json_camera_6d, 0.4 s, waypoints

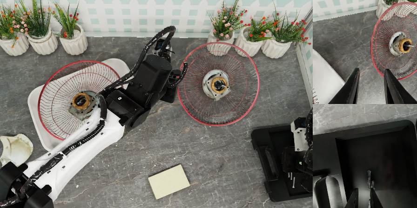R 394 154 847, 0 2 100, 100 3 0, 17. L 29 -77 776, 35 -39 85, 93 29 -24, 33. Camera 867, 2 -43 -90
{"right": {"position": [0.394, 0.154, 0.847], "rotation": [0.032, -0.999, 0.022, 0.999, 0.032, 0.003], "gripper": 0.017}, "left": {"position": [0.029, -0.077, 0.776], "rotation": [0.153, -0.876, -0.458, 0.925, 0.290, -0.245], "gripper": 0.033}}

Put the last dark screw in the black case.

{"right": {"position": [0.352, 0.128, 0.797], "rotation": [0.136, -0.989, 0.054, 0.990, 0.134, -0.040], "gripper": 0.018}, "left": {"position": [0.029, -0.077, 0.776], "rotation": [0.153, -0.876, -0.458, 0.925, 0.290, -0.245], "gripper": 0.033}}
